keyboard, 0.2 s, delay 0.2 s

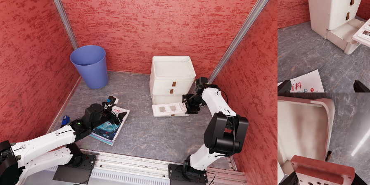R 313 685 431, -16 97 20, 12 22 -97, 70. L -98 640 387, 63 38 68, 75 -5 -66, 87. Camera 821, 2 78 62, 100 -2 0

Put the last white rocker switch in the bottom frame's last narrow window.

R> d4 f1 w12 e1 x16 L> d1
